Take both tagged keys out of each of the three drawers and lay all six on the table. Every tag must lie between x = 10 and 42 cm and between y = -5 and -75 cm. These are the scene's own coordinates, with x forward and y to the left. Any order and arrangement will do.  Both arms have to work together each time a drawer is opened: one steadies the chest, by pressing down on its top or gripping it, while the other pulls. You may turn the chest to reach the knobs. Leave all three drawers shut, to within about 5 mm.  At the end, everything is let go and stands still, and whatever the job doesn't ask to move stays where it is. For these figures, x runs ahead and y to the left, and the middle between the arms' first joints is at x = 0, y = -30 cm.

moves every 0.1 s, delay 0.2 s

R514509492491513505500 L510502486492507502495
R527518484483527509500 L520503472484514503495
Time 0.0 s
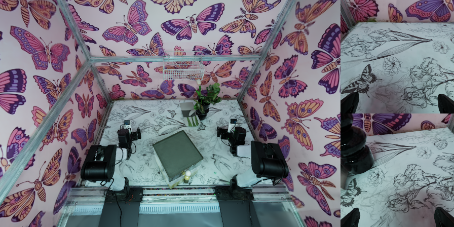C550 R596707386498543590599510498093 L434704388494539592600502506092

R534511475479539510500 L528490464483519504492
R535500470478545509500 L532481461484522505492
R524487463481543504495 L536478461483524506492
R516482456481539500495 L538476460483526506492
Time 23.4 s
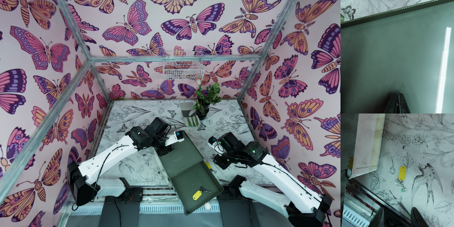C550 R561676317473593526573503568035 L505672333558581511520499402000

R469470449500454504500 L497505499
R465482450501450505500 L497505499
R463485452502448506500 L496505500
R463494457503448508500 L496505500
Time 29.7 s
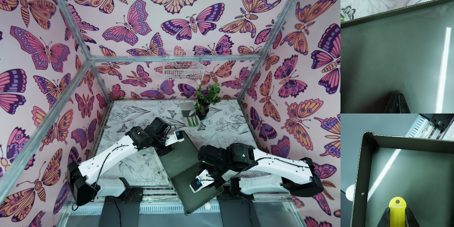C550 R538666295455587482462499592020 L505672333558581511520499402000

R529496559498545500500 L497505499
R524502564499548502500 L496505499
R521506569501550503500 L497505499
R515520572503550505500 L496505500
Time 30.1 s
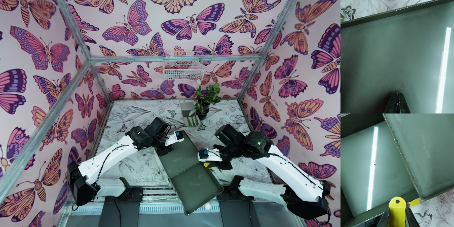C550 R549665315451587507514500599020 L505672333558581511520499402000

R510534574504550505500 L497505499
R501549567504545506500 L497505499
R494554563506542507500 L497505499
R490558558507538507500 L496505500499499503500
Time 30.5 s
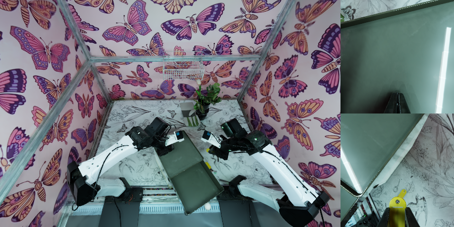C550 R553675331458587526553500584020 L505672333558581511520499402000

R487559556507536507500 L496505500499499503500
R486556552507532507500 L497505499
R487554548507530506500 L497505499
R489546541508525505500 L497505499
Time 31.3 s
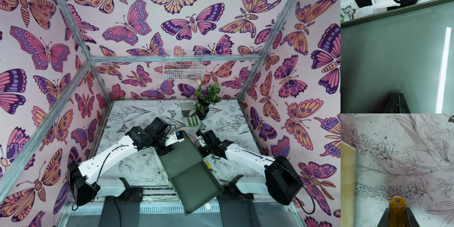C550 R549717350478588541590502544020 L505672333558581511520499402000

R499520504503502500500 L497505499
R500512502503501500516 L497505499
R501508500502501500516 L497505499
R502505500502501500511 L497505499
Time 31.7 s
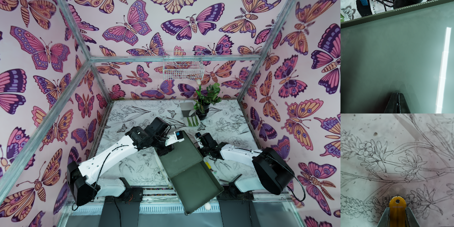C550 R549723351479588542591502542029 L505672333558581511520499402000

R502505500 L496505499
R502505499 L496505500499499503500
R503505499 L496505499
R503506498 L497505499
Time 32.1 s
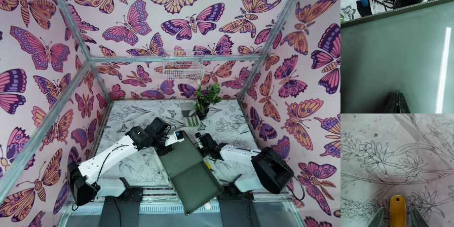C550 R549722352478588543591502542035 L505672333558581511520499402000

R502505499 L497505499
R501502500 L497505499
L497505499
L497505499
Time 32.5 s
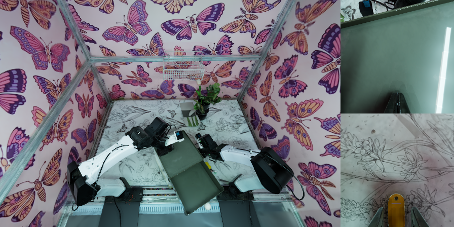C550 R550724351479587544591501542035 L505672333558581511520499402000

L496505500499499503500
L496505500499499503500
L497505499
L497505499
R507489490495500497500 L497505499
R514477480491501494500 L496505500
R517455473492501494500 L497505499
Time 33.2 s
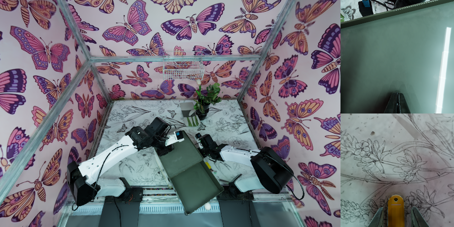C550 R551723350481589542591500541035 L505672333558581511520499402000

R517439470494501495500 L497505499
R520433464495501496500 L497505499
R524434458494502495500 L496505500499499503500
R526435456493503494500 L496505499
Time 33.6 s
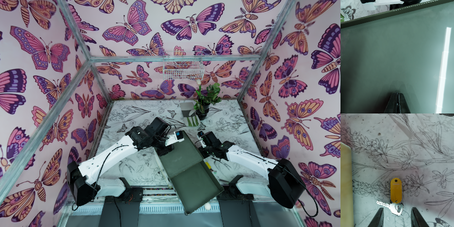C550 R552706345480588543591500541035 L505672333558581511520499402000

R527435456493504495500 L497505499
R525437453493506497500 L497505499
R523440448493508499500 L497505499
R515451440491508503507 L496505500
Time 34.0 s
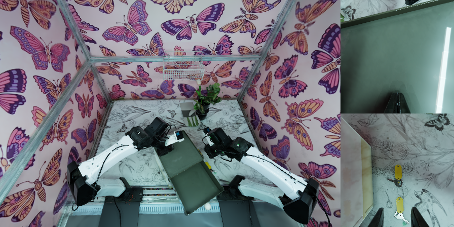C550 R555682335480588543592501540035 L505672333558581511520499402000

R510461437491510507507 L496505500499499503500
R506477439490510509508 L497505499
R503486444490511510505 L497505499
R502490452490512510507 L497505499
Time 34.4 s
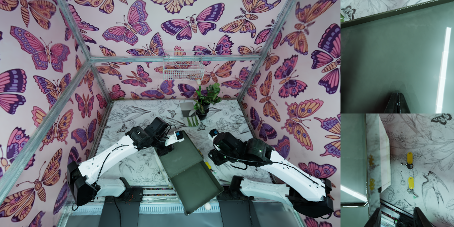C550 R552666313469588536589514543044 L505672333558581511520499402000

R499490457491513511505 L497505499
R496489458491513512507 L496505499
R493488458490513512505 L496505500
R490488451489511513509 L496505500
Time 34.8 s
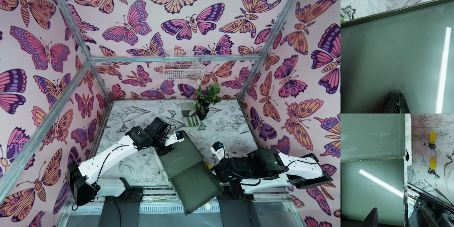C550 R549664294459588525586528543053 L505672333558581511520499402000

R487487445488510514507 L497505499
R490496440491506507509 L497505499
R491503441493504501506 L497505499
R497520456502503489505 L497505499
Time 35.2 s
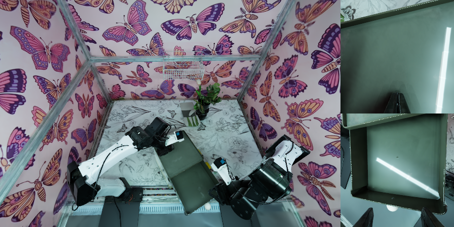C550 R545664272452587514582538543064 L505672333558581511520499402000

R502532469509501479500 L496505499
R505540485513499472500 L496505500499499503500
R507540494514498470500 L496505500499499503500
R500526512511498479500 L497505499
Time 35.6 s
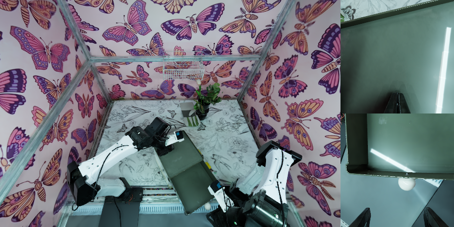C550 R542676260471593524588516545067 L505672333558581511520499402000

R493514526508497488500 L497505499
R488503540511498498500 L497505499
R485498546515499504500 L497505499
R482492548522498510500 L497505499
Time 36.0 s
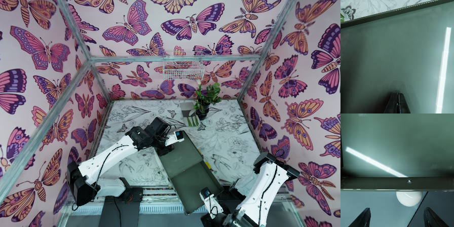C550 R539683266483593532590502544067 L505672333558581511520499402000

R478488551528498514500 L496505500499499503500
R476486552532498517500 L496505500499499502500
R475485553534499518500 L497505499
R474483552534499519500 L497505499
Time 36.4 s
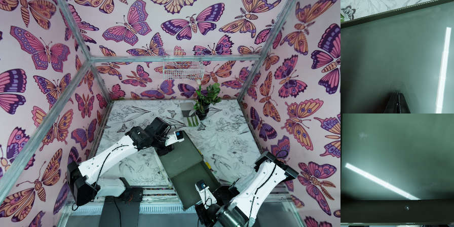C550 R534684276474584548590502544067 L505672333558581511520499402000

R473481550534499519500 L497505499
R474481549534498518500 L497505499
R475481547534498517500 L497505499499499503500
R478482542530499514500 L497505499
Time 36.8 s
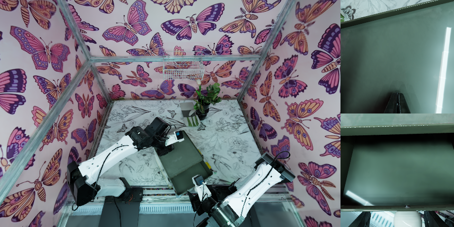C550 R526684291462559572589503545067 L505672333558581511520499402000

R480482536525499511500 L497505499
R487484531519500507500 L496505500499499503500
R494486528516501505500 L496505500499499503500
R497486519512501503500 L497505499499499503500
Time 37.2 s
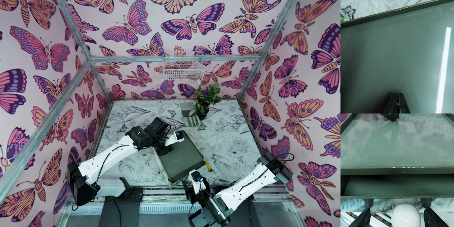C550 R522685302458540581589502545067 L505672333558581511520499402000

R498487512509500501500 L497505499
R499487507507500500500 L497505499
R502489507506501500500 L496505500
R503490507506501500500 L496505499
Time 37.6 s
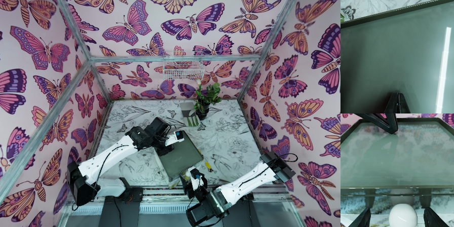C550 R520684304457536583589502546067 L505672333558581512520500402000

R503490507506501500500 L497505499
R503491507505501500500 L497505499
R503492507505502500500 L497505499
R503493506504502500500 L497505499
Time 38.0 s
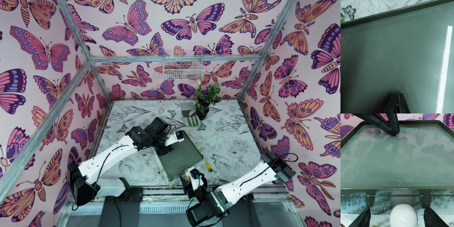C550 R520683304456535583589501546067 L505672333557581512520500402000

R502495504504501500500 L497505498
R501496503 L497505498
R501497502 L497505498
R501498502 L497505497498500502500
